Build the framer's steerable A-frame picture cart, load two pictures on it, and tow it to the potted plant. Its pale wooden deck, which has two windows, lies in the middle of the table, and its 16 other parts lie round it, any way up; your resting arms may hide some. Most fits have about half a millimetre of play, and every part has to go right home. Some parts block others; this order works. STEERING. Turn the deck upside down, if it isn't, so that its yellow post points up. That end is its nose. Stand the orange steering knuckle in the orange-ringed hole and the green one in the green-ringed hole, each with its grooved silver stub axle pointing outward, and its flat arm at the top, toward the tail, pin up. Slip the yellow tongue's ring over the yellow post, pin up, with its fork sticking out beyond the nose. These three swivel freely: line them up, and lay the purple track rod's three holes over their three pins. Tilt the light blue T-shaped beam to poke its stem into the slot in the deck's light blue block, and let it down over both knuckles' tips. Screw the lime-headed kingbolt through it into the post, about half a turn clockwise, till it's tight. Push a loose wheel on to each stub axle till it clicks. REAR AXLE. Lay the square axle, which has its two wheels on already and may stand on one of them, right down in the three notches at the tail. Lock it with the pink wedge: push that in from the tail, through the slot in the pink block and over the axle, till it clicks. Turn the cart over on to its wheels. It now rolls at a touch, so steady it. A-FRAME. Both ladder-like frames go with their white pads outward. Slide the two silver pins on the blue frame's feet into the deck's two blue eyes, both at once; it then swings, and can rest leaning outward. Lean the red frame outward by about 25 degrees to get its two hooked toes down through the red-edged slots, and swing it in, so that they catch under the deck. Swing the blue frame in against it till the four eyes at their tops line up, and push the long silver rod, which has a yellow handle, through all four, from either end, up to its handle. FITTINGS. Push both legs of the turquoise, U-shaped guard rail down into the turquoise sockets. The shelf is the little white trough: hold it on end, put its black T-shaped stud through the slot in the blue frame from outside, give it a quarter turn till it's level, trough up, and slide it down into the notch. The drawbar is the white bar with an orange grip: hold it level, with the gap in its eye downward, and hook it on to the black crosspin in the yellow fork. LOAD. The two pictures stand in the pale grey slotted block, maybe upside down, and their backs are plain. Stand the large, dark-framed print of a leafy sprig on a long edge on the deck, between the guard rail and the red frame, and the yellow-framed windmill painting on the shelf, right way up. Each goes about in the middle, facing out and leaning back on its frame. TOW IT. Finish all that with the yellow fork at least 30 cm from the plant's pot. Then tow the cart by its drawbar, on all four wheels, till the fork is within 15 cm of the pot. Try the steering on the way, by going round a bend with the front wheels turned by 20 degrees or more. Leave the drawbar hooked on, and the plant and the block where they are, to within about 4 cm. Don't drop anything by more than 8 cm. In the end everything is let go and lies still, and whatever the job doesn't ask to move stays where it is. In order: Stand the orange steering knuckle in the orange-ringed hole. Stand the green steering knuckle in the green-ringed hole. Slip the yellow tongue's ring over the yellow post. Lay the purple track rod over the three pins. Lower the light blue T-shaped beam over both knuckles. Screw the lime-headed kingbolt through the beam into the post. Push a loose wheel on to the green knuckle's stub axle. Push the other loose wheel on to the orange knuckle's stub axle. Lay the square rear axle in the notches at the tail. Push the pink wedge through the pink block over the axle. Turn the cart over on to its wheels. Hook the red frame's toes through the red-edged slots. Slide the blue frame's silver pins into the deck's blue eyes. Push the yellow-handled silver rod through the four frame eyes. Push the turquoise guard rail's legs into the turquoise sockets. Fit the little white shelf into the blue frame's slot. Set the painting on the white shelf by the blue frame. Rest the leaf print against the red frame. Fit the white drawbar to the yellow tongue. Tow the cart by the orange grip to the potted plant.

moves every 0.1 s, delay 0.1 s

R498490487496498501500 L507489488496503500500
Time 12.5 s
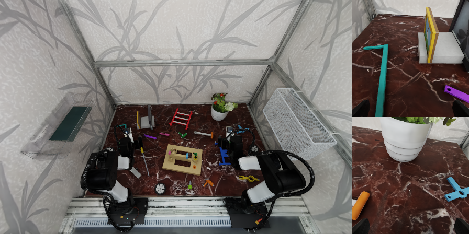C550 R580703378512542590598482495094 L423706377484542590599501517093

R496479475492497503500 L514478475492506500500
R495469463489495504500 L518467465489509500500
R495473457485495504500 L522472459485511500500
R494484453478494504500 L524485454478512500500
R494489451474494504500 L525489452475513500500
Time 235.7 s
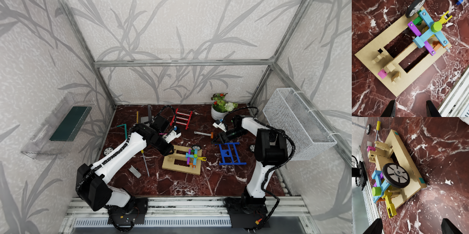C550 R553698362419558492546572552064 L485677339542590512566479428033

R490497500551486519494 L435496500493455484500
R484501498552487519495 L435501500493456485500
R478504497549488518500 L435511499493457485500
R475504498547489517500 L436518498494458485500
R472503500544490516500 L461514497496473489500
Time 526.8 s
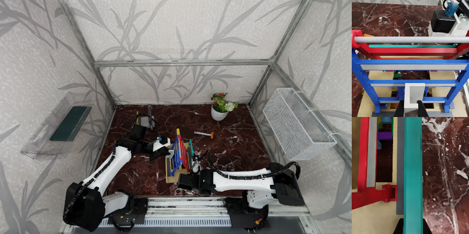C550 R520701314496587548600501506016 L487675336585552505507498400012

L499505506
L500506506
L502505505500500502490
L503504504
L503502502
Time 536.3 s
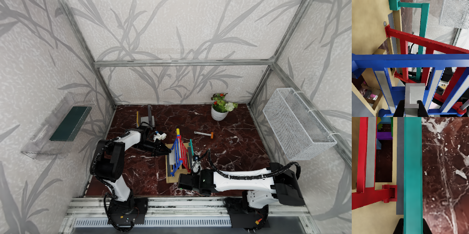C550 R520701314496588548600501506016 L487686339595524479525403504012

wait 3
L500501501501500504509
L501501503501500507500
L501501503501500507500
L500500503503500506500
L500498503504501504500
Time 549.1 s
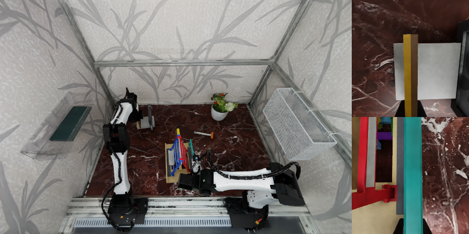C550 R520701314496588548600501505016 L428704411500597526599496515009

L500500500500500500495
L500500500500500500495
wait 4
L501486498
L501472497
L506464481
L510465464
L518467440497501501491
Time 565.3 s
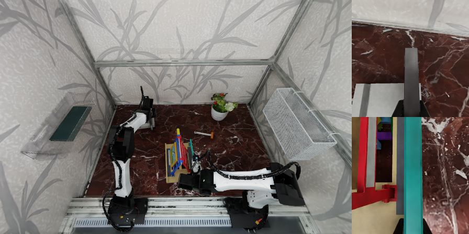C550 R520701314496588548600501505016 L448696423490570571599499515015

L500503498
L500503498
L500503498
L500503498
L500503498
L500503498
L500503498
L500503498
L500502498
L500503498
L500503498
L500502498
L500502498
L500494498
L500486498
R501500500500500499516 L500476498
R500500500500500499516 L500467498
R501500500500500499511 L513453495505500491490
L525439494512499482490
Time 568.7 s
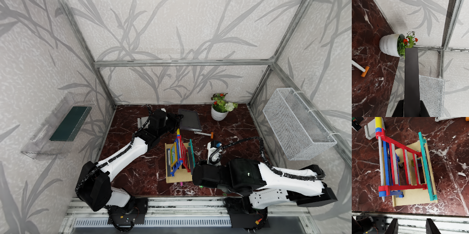C550 R522646312468573560588547489030 L508650370570525567515403521014

R514441525511522534500 L514436461506511468490
R512451526511522536500 L508439476509507476490
R510456526512522538500 L504444485511505482490
R508466526512522540500 L502448490512504486490
R505475526512522540500 L500451492512503488490
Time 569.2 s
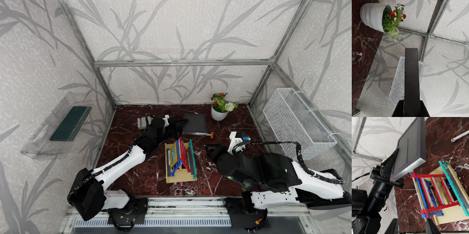C550 R529628319459550576557579478030 L511646362578515561498403526014

R503489525512521540500 L500453492513502489490
R502497524512520540500 L499454492513502490490
R500497517508514530500 L499457493512502491490
R497489510506508521500 L500465494510502493490
R496484505504504513500 L501476498507501495490
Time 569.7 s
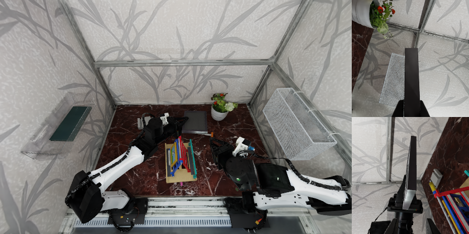C550 R533626327463522591512598482030 L511638360580505560491402519014

R496492503502502506500 L502485500504500497490
R496499502 L501491501
R496502501 L501495501
R496503501
R497504501 L500502502
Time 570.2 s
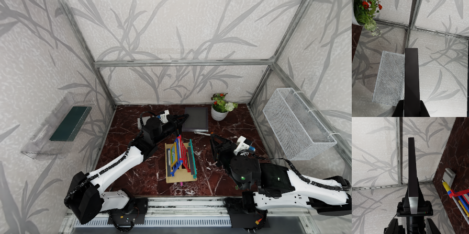C550 R533624328464518592505598483030 L512633360580499560488402515014

R498504500 L500503502
R499503500 L500503502
L500504502
L500504501
L500504501
L500504501
L500504501
L500504501
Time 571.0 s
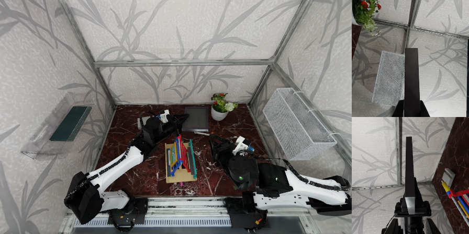C550 R532624328464518592506598483030 L512633360580499560488402515014

L500504501
L500504501
L500503501
L500503501
L500502501
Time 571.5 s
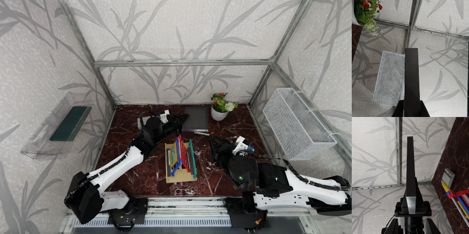C550 R532624328464518592506598483030 L512634360580500560488402516014

hold
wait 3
R499501508
R497502517500498500500
R494502523
R489500522500495501500
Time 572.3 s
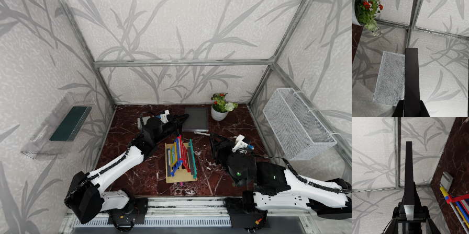C550 R534627333468520593509598482030 L512634360580500560488402516014

R487497513501494502500
R485497511501494502500
R486497510501495503500
R487496511501496503500
R489496510501497503500
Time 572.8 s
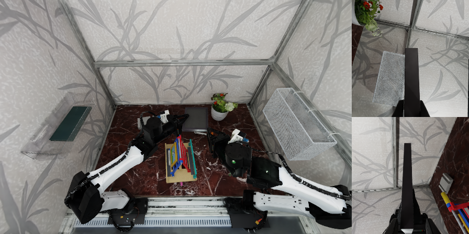C550 R531628339465520592510598482030 L512634360580500560488402516014

R491495505501497503500
R492495505501497503500
R493494506502498504500
R494495507502498504500
R492496507502498503500
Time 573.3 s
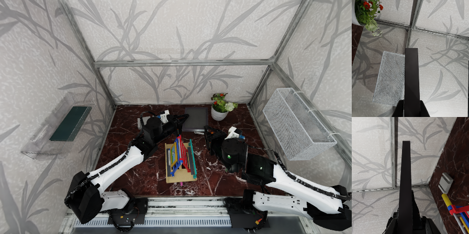C550 R529629342464521591511598482030 L512634360580500560488402516014

R493495506501498503500
R493494504501499503500
R495493502501499503500
R496492501502499503500
R497492500502499503500
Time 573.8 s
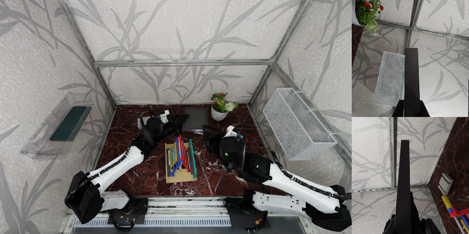C550 R528630343464522591511598481030 L512634360580500560489402516014

R497492500502499503500
R497493500501499503500
R498494500
R498496500
R499496500
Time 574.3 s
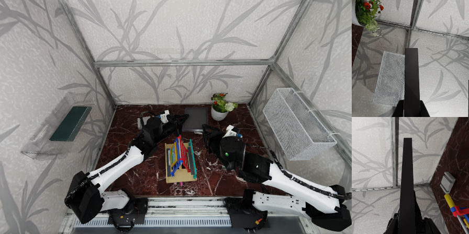C550 R527629343463520591510598482030 L512634360580500560489402516014

R500496500
R501496500
R501497500
R501498500
hold
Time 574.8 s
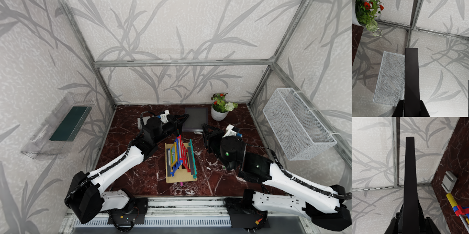C550 R527628343462519591509598483030 L512634360580500560489402516014

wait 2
R501500500500500500491
R501500500500500500491
R500500500500500500483
R500500500500500500485
R500500500500500500488
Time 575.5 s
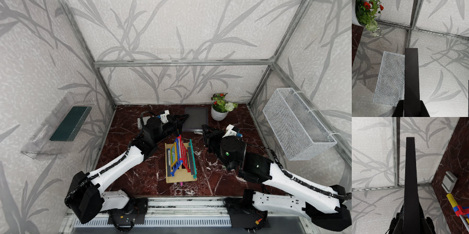C550 R527628343462519591509598483015 L512634360580500560489402516014

R500500500500500500489
R500500500500500500494
R500500500500500500494
R500500500500500500494
hold
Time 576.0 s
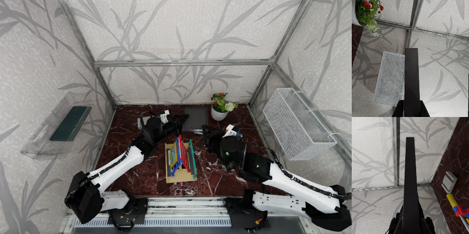C550 R527628343462519591509598483014 L512634360580500560489402516014

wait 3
L500500500
L500501500500500500528
L500500500500500500528
L500501500500500500521
L500505500
R500498500 L500506501
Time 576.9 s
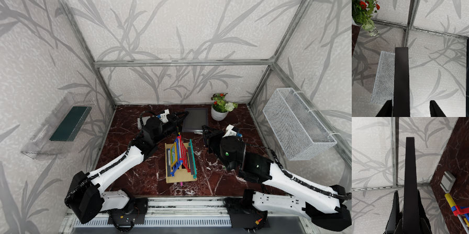C550 R527629343462520590510598482014 L512633360580498560487402514041

R500497500 L500506501
R500497500 L501506500
R500497500 L501506500
R500498500 L492506495
R500497500 L483506489
R500498500 L477505483
R500498500 L474501481
R500498500 L472500479
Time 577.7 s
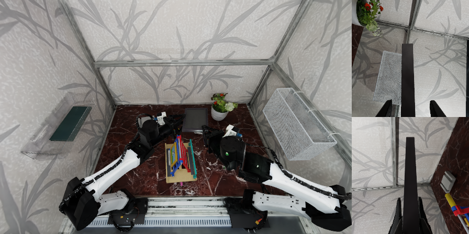C550 R527628343462520590510598482014 L507633357579499561487402515041

L471502477
L462514477497504513500
L455525478497507523500
R510503498501498487490 L448545480497511536500
R519507495501496473490 L448559478496515545500
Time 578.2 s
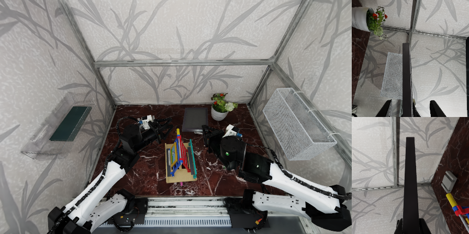C550 R527628343462520590510598483014 L486635350577509563501401513041

R524509491502493460490 L448566474496519549500
R525510488502491453490 L448571469495522551500
R518516486501489449490 L447573466494524551500
R513522485500489446490 L445572464494524550500
R505529483500489444490 L442569463494524550500
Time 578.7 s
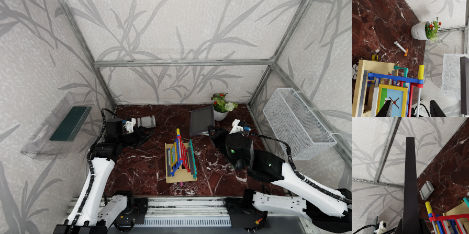C550 R534627341467531589548587488014 L464654347566553553555417514041

R498533481500490443490 L439565464496523551500
R489539477500491443490 L457543473497519537500
R484541476502493443490 L476525481498514523500
R476547473503494446490 L490514487497509512500
R473550472504495448490 L495509491497505506500
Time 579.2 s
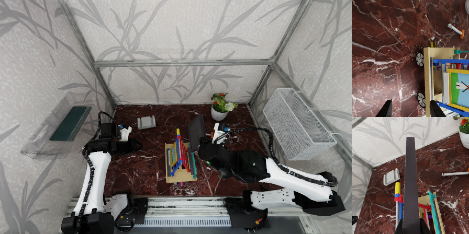C550 R521640331479550584593536502014 L446671339544580541588452501041

R478546477505497458490 L497507492496503503500
R485539482506499467490 L499506493496502502500
R502528492506502479490 L499505495497501501500
R510520498506502487490 L499503497
R513511500504502492490 L500501498
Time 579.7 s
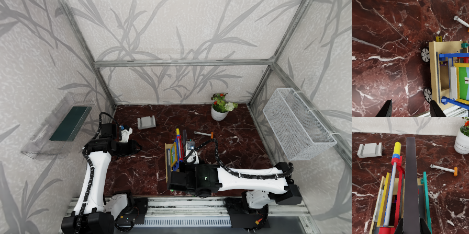C550 R510656324493554584600502507014 L446672338542582539589455499041

R513508500504501492490
R511502500504501493490
R511502500504501493490
R512502500504501493490
R511502500504501493490
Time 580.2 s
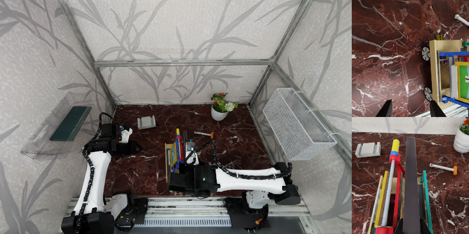C550 R510658324494554584600502506014 L446672337542582538589455499041

R511502500504500493490
R510501501503500493490
R507501501502500495490
R504499501
R502499501
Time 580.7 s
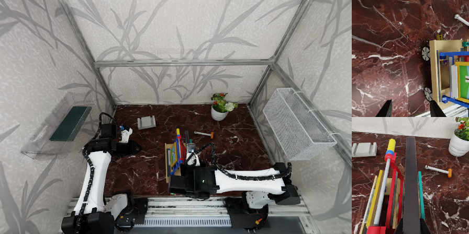C550 R512659323497551586600496506014 L446673337542582538589455500041

hold
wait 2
R500503500
R500506500
R500507500
R499506500
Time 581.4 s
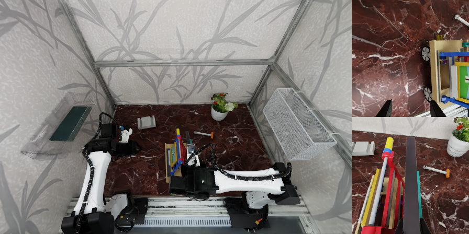C550 R513660323498551586600494506014 L446673337542582538589455500041

R498505500500500502490
R498504500
R498505500
R498506500
R498505500
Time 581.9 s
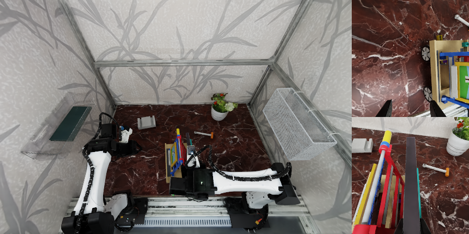C550 R514664323499551586599492506014 L446672337542582538589455500041

R497504500500500502490
R497504499
R497505499
R498507499
R497507499
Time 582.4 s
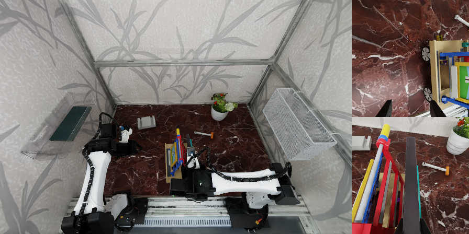C550 R514667323500551586599491506014 L446672337542582538589455500041

R496506499
R496506499
R496507499
R497507499
R497507500500500502490
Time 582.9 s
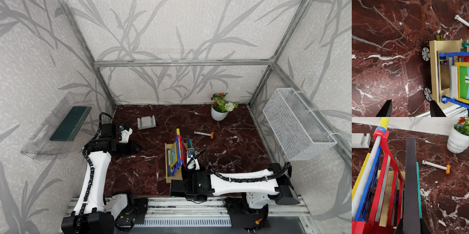C550 R514670323500551586599490506014 L446672337542582538589455500041

R496507500
R496506499
R496507500500500501490
R496509500
R496509500
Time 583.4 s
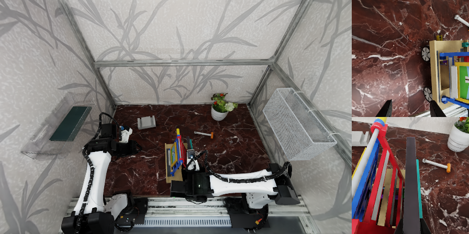C550 R514672323500551586599490506014 L446672337542582538589455500041

R497511500500500500490
R496511500500500499490
R496511500
R495511500501500498490
R495513499501500497490
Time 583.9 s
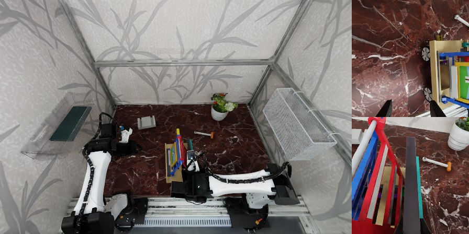C550 R515675323500551586599489506014 L446672337542582538589455500041

R495512499501500497490
R494513499500500496490
R495512500500501496490
R495511500500501497490
R495508500
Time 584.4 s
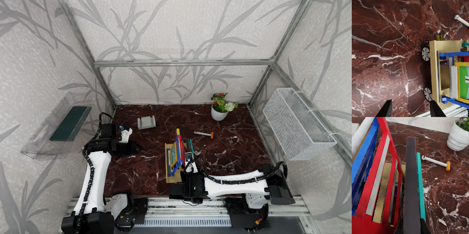C550 R514679323503551586598483506014 L446672337542582538589455500041

R496504500
R496503499
R496503500
R496503500
R497503499
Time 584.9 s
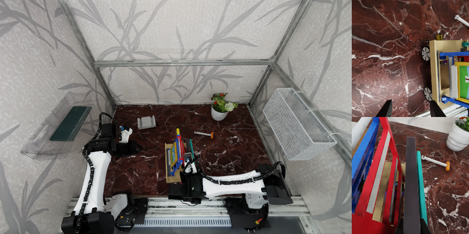C550 R514680324504550587598483506014 L446672337542582538589455500041

R497503499
R497503498
R498503498
R498502498
R498502498
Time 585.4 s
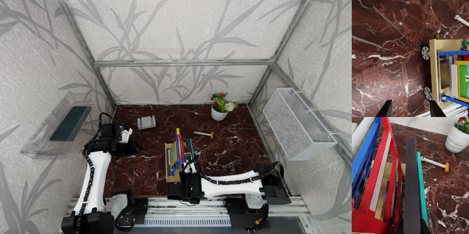C550 R514680324505549587598482505014 L446672337542582538589455500041

R498502498
R498502498
R498502498
R499502499
R499502499
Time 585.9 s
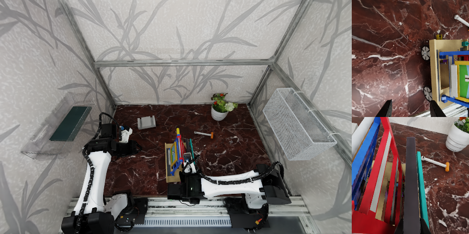C550 R513680324504550587598483505014 L446672337542582538589455500041

R499502499
R499502499
R499502499
R500500500500500500490
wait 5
R500500500500500500514
R500500500500500500509
R500500500500500500506
R503498502
R504497502502500497500
